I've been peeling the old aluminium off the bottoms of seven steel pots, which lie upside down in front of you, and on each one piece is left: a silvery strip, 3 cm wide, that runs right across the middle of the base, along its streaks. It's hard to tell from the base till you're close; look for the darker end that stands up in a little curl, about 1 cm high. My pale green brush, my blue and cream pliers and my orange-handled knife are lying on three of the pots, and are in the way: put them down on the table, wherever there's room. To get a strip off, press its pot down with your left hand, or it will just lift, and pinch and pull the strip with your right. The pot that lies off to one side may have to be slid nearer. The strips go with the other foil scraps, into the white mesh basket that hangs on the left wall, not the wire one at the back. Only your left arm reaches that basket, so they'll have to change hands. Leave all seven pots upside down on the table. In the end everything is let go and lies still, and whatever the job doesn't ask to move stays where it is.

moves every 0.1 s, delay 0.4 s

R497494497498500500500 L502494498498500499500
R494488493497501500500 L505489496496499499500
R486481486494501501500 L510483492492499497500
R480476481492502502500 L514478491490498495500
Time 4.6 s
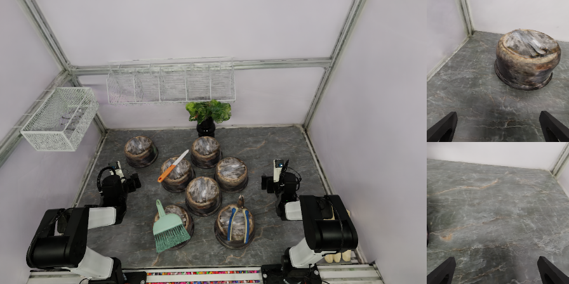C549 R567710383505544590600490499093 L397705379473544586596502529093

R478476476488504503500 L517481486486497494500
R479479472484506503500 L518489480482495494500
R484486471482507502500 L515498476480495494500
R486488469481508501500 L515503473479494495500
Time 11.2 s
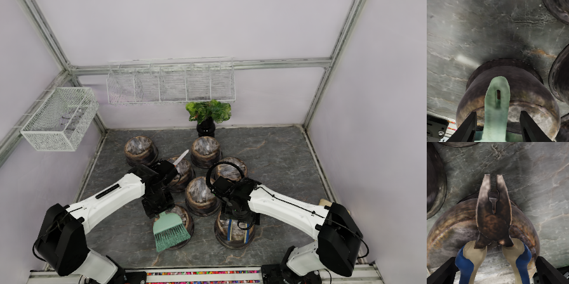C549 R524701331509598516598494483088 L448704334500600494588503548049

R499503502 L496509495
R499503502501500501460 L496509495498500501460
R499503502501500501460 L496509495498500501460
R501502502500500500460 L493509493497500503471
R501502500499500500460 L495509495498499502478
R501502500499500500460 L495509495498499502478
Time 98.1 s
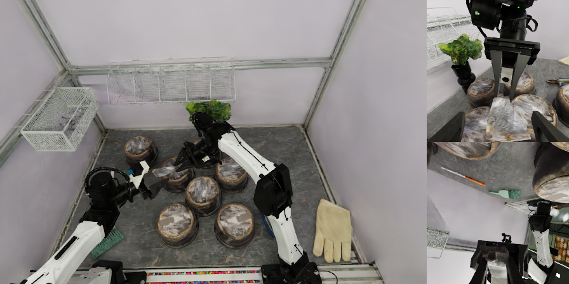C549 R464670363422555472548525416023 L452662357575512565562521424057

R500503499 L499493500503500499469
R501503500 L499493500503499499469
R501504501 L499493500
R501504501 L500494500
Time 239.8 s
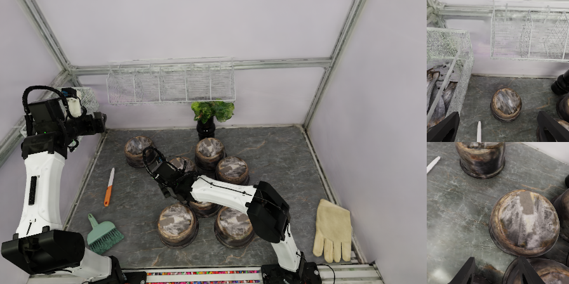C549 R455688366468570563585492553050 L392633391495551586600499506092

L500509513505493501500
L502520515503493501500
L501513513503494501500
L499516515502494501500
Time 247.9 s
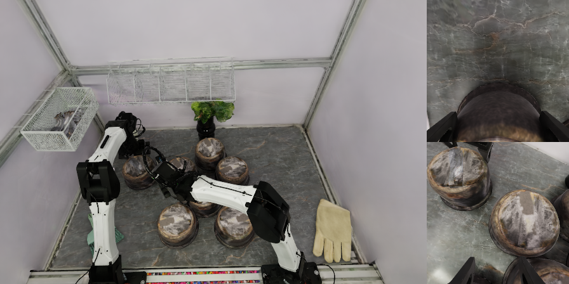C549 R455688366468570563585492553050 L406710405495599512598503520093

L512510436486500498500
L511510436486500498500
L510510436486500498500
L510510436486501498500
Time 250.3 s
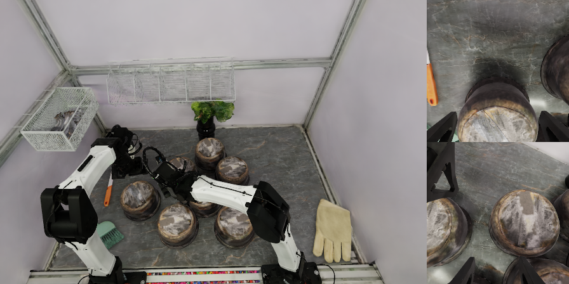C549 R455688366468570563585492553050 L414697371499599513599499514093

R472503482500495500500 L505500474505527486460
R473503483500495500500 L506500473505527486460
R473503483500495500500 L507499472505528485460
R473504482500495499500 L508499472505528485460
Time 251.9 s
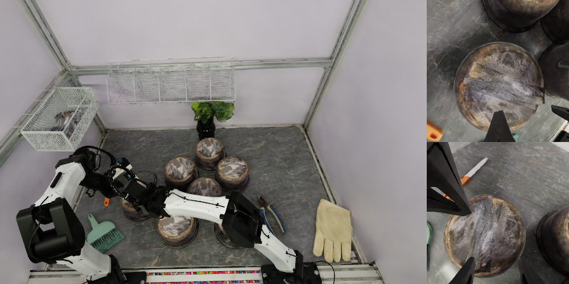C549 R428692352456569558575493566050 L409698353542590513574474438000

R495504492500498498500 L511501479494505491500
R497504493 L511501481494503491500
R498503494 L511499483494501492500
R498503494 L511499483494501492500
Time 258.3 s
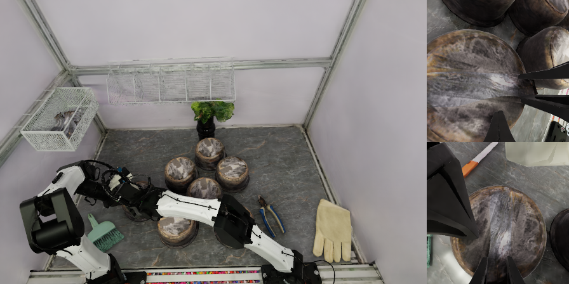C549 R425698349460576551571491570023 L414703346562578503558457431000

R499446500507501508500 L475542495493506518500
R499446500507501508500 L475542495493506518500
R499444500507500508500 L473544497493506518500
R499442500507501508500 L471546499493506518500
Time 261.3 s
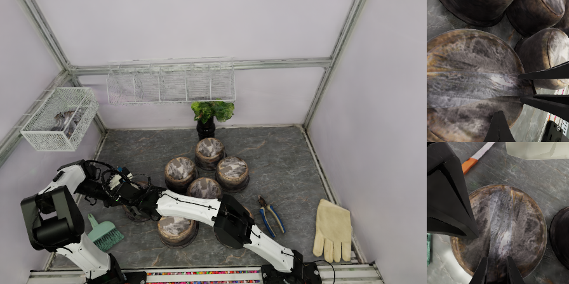C549 R425698349461577550571491569023 L414703346564577501557454432000

R497487503502501503500 L475538496496505518500
R497476503503501505500 L476537496496505517500
R497465502504501508500 L476537496496505517500
R496450503505501510500 L476537496496505517500
R495436504506501513500 L476537496496505517500
R494424504507501515500 L476536496496505517500
R494424504507501515500 L476537496496505517500
R494426504507500514500 L476536496496505517500
R494427504508500514500 L476537496496505517500
R493428504509500514500 L475537497496505518500
R493428504509501514500 L475537497496505518500
R493428504509501515500 L475537497496505518500
R493428504509501515500 L475537497496505518500
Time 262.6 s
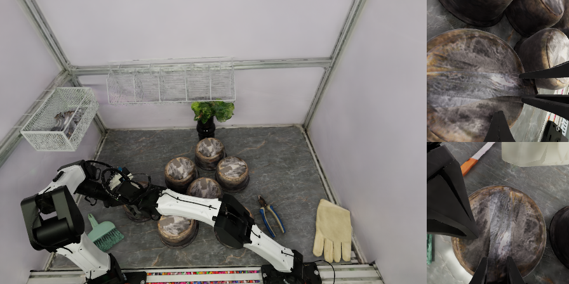C549 R426697349460578549571493570023 L414703346564577501557453432000

R493428504509501514500 L475537497496505518500
R493428504509501514500 L475537497496505518500
R493428504509501515500 L475537497496505518500
R493428504509501515500 L475537497496505518500
R493429504509501515500 L475537497496505518500
R493429505509501515500 L474537497496505518500
R500500500500500500500 L500500500500500500500
hold
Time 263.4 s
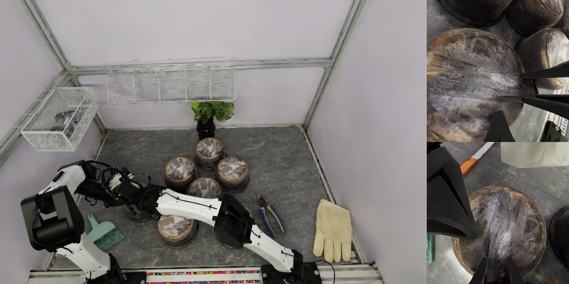C549 R426697349461578549571493570023 L414703346564577501557453432000

R499497500
R499495500 L498503500
R499495500 L498503500
R499495500 L498500501500494502500
R499495500 L498498502500488503500
R499495500 L498498503500484503500
R499495500 L497498504500483503500
R499495500 L497498507501483503500
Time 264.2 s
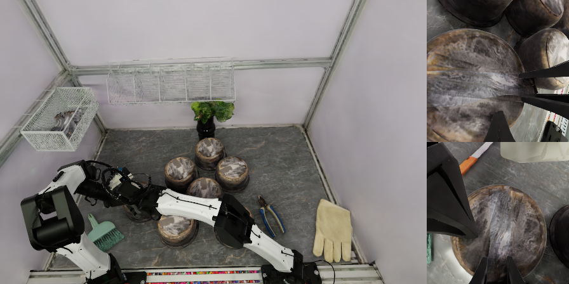C549 R426698349461578549571492570023 L414703346564577502557454432000

R499495500 L497498508501483502500
R499495500 L497499509501482502500
R499495500 L496499510501482502500
R499495500 L496500510502482502500
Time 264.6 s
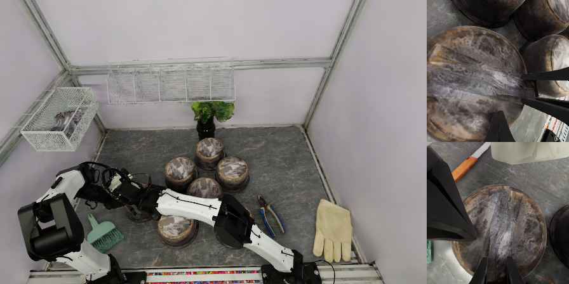C549 R426698349461578549571492570023 L415703345561579509566455440000

R499495500 L496501510502483502500
R499496500 L491509509500487505500
R499496500 L487518507498490508500
R499496500 L480525506496493513500
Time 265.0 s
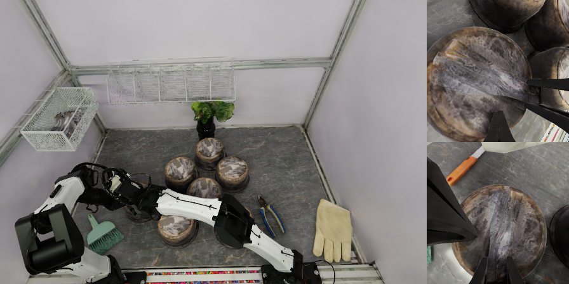C549 R426698349461578549571492570023 L415703345557580519577457453000

R499496500 L474533505496495517500
R500485500 L470537504495496519500
R501477499 L466540503494497521500
R501470499 L464543502493497523500
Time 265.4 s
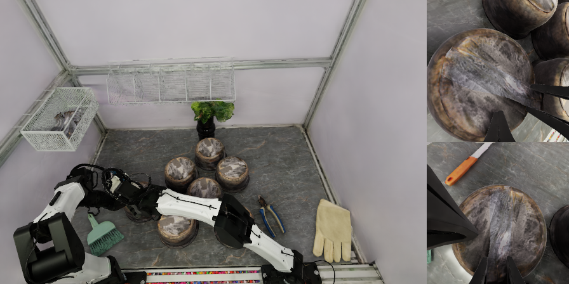C549 R426698349461578549571492570023 L415703346555580525581456462000

R501471499 L464542502493497523500
R502466498 L464541502494497523500
R502462498502500504500 L464540503494497523500
R502459498503500505500 L464540502494497523500
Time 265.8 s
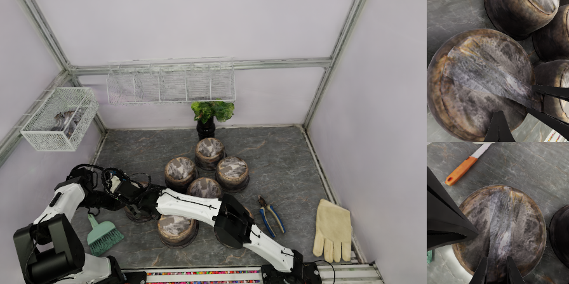C549 R426697349462579548571492570023 L415703346554580525582456463000

R503458498503500505500 L464540502494497523500
R503461497503500505500 L464540502494497523500
R502462498503500505500 L464540503494497523500
R500466500503501506500 L464540502494497523500
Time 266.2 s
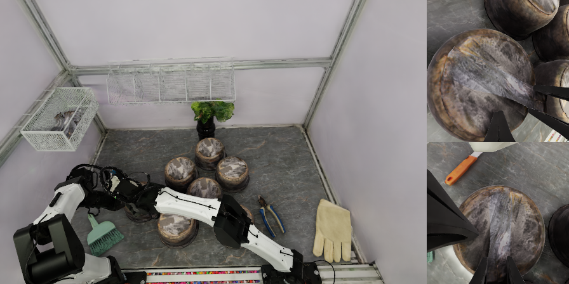C549 R426695349462579548572492569023 L415703346554580525582456463000

R499470501502501506500 L464540502494497523500
R500474502502501505500 L464540502494497523500
R499475502502501506500 L464540502494497523500
R498476502502501506500 L464540502494497523500
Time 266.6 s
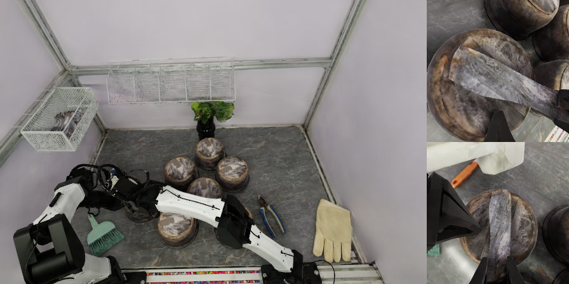C549 R426690348461579548571492570023 L415703346554580525582456463000

R498477502502501506500 L464540502494497523500
R498478502502501506500 L464540502494497523500
R498478502502501506500 L464540502494497523500
R498480502502501505500 L464540502494497523500
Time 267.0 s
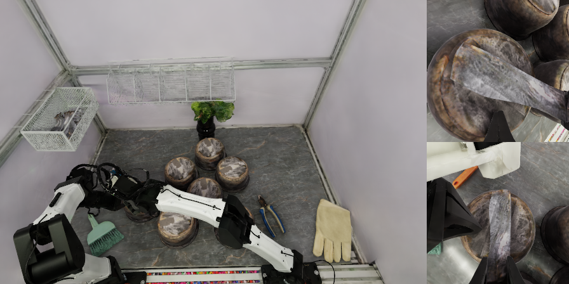C549 R427689348461579548571492570023 L415703346554580525582456462000

R498485502502501504500 L464540503494497523500
R497492502501501503500 L464540502494497523500
R497499501 L464540502494497523500
R497500501 L464540502494497523500
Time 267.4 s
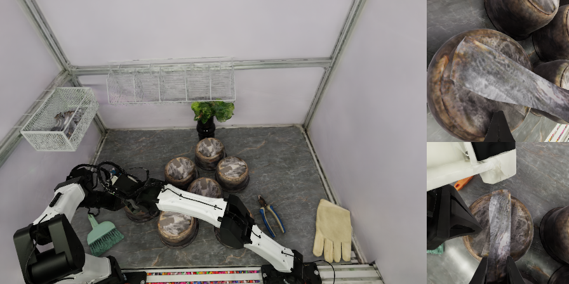C549 R427686348460578549571493570023 L415703346554580525582456462000

R498500501 L464540503494497523500
R498501501 L464540502494497523500
R499503500 L464540502494497523500
R499503500 L464540502494497523500
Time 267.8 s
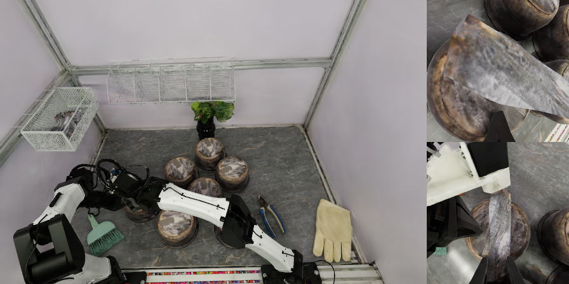C549 R427683348458576550571493570023 L415703346554580525582456462000

R500504500 L464540503494497523500
R500504500 L464540502494497523500
R500504500 L464540502494497523500
R500504500 L464540502494497523500
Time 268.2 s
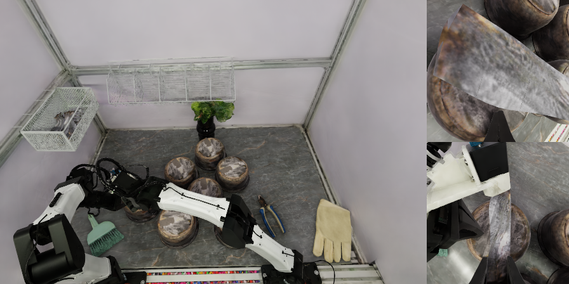C549 R426682349457575550572494569023 L415703346554580525582456462000

R500504500 L464540502494497523500
R500504500 L464540502494497523500
R500504500 L464540502494497523500
R500504500 L464540502494497523500
R500504500 L464540503494497523500
R500504500 L464540502494497523500
R500504500500500499490 L473530502495498518490
R500504500 L481521501496499512500
R500504500 L489512501498500507500
R500504500 L497504500498500502500
R500503500 L489492496504499500500
R501503500 L480481493510497498500
R500504500 L480480493510497499500
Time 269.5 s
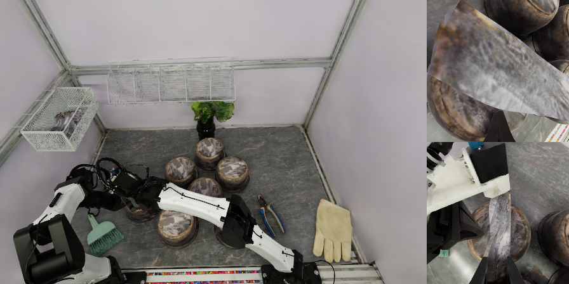C549 R426682349457575550572495569022 L415703346554580525582457462000

R503501500499497499490 L489470496515498496540
R506497500498495499490 L497463500519499494540
R513497500496490499490 L507458511522498492540
R520494500495485499490 L513456520524496491537
R527482501494480501490 L523458527524497490529
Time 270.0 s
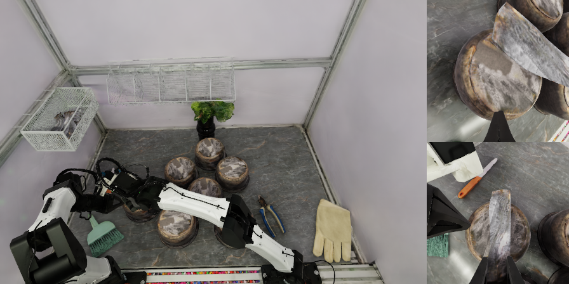C549 R426682349457575550572494569022 L407700344551579533585460465008

R528464503494477505490 L526460532524496489511
R517458501496481509490 L518468528519496491500
R517460496495478508490 L516465530520495492500
R521469493494475506490 L517462532522494492500
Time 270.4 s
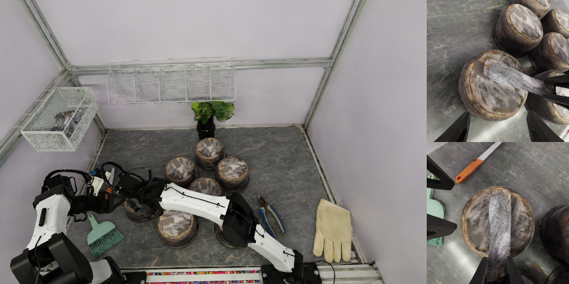C549 R432690348460582541564493576022 L409689346553568551584463461075

R527475490491471503490 L521458526524495491500
R534476490490469502490 L523453520526497490500
R538471489490469502490 L521451509525502489500
R538465484490468503490 L522451500523507488500
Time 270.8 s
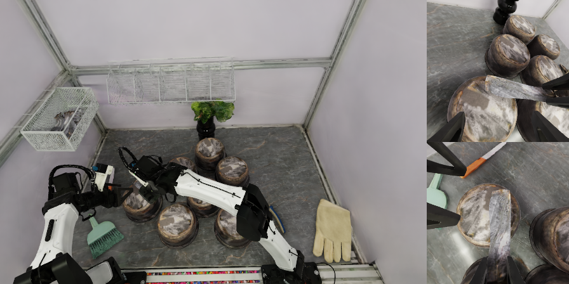C549 R437682351450581529551501586022 L416683353554555563584464459075

R536456478493469510490 L524452488522512488500
R535453475495471517490 L526455478521515488500
R527464474496478515490 L521464481517513491500
R526460474497480518490 L522465478517513491500
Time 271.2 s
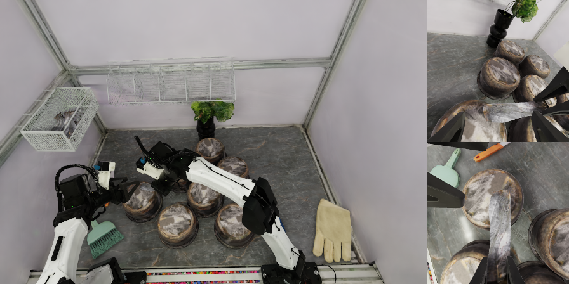C549 R447680355448585509531509595022 L423675355558537573581464454075

R525456477497480521490 L524464476517514491500
R520464480497483518490 L519470480515511493500
R522459481498483521490 L521465477517512493500
R525456478498481522490 L524463474518513492500
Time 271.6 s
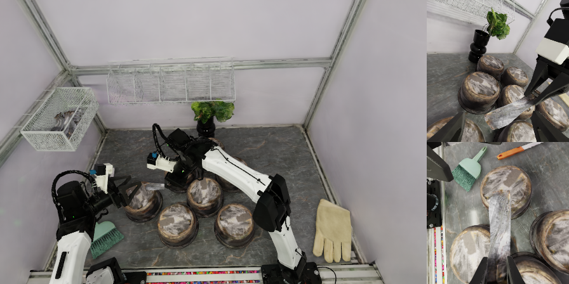C549 R456672352439579495511515598022 L429667349569520570571462441075

R521463478498483519490 L520470478515511494500
R524457477498482521490 L523464476517512494500
R529456474497481522490 L527459474519512493500
R535454471496479524490 L534458468521514491500
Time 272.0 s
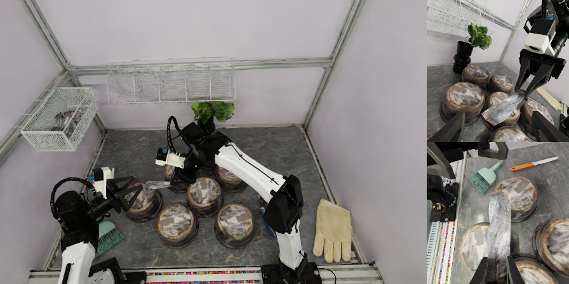C549 R462665350429569485497519598022 L435661342576505564561463430075

R539450470495478525490 L535456466521513489500
R529459471496482520490 L530459481518506491500
R518466473496486515490 L524465496513501493500
R509476477496491511490 L518473509509496495500
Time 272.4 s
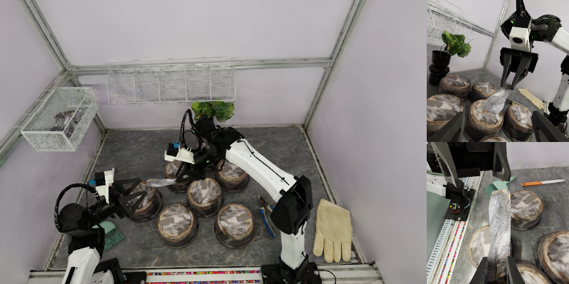C549 R468656349421557475481516597022 L444655335586493551546467418075

R506482480496493508490 L508478513507493497500
R505484484496495507490 L506481514506493498500
R505485485496496506490 L505482512505493498500
R505487488496497505490 L507481511506495498500
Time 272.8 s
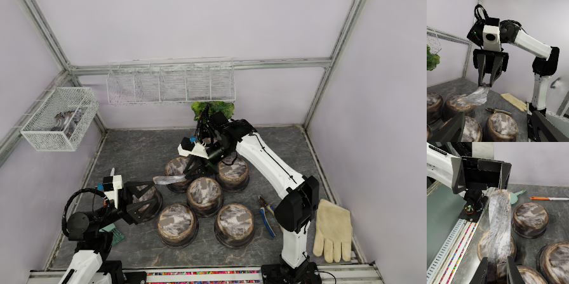C549 R474650347419547466469514594022 L454649329590483539534473410075

R504489491498498504490 L507482509506496498500
R503491494499499503490 L504483508506496498500
R502495497 L504481507506496498500
L505479505506496498500
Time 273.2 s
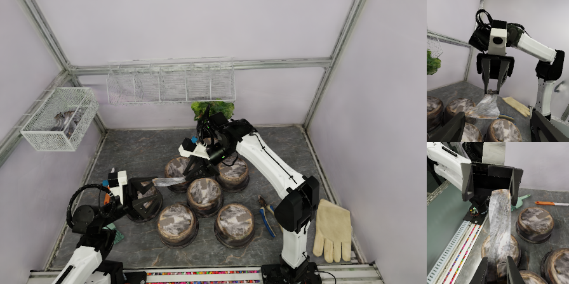C549 R475648344418543462465515592022 L458647332589482542536473411075

R500503501 L505479505507497498500
R500504502 L503481504506497498500
R500503502 L502483505506497498500
R499502502 L501482503506497498500
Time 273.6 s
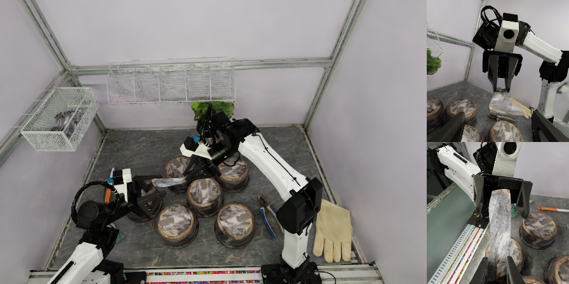C549 R476644341417540460463514592022 L460647334589483543537473411075

R499502502 L500480501507498498500
R499502502 L499481501507498498500
R500502502 L499481500507498498500
R499502502 L499481500506498498460
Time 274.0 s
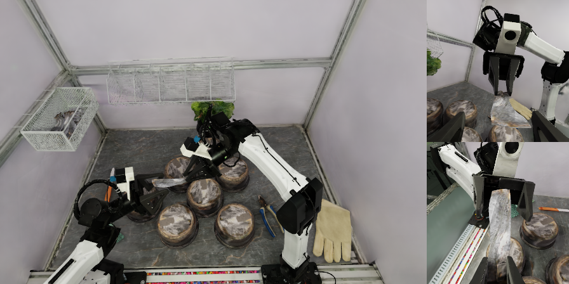C549 R476645341418540460463515592022 L462647335589483543538473412075

R499502502 L499481500506498498460
R499502501 L499484500505498498460
R500502500 L498491501503498498464
R500502500 L498494501502498499469
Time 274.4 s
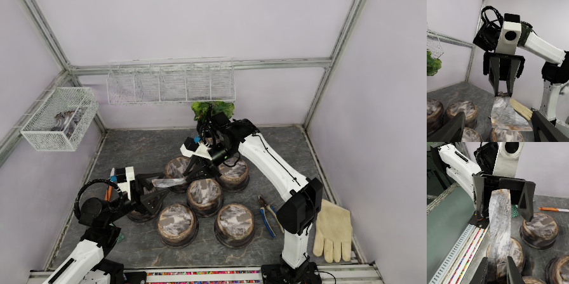C549 R476645341418540460463515592022 L462646335588483544539473412057

R500502500 L498494501502498499469
R500502500 L498495501502498499469
R500502500 L498496502
R500502500 L498496502
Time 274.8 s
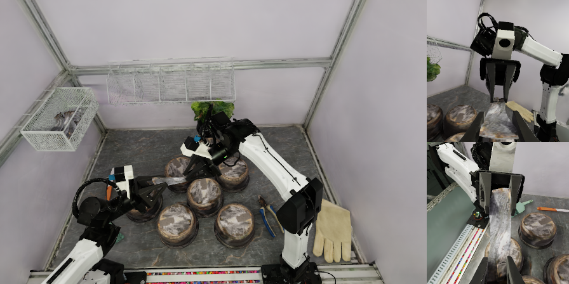C549 R476645342417540461463514592022 L462644335588481543538476411032

L499496502
L499496501
L499496501
R500502500 L498496501
R500502500 L499498501
R500502500 L499498502
R500502500
R500502501 L499498501
R500502501
R500502501
R500502500
R500502501
R500502501
R500502501
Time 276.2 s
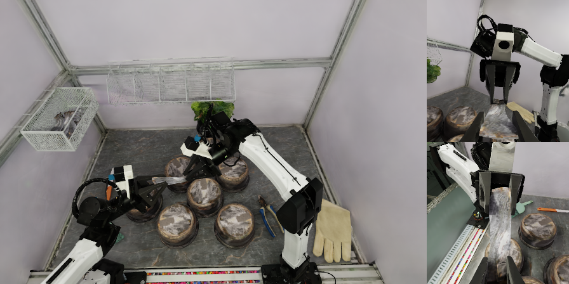C549 R476645342417539461463514592022 L462643335588480543538476411032

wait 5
R500501500500500499529
R500501500500500499529
R500499499499500500519 L501502499
R499494499 L504507494499505502490
R499492498500499504500 L505508494499506502490
R499492498500499504500 L505507493499506502490
R499493498500499503500 L493508493498505502490
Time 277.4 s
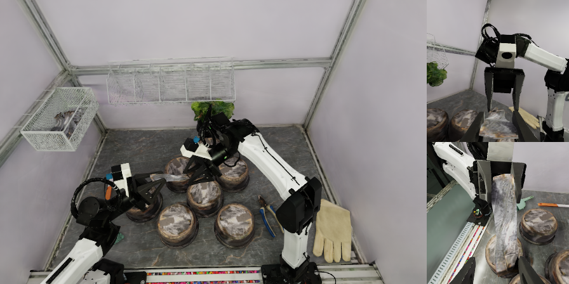C549 R476647343418543461465516592050 L461641337585478548543477413032

R499493498500499503500 L480509494497504502490
R504495500501502502500 L471505505495499503490
R510499502501505500500 L470501511494496504490
R515503504501508498500 L472496516493495505490
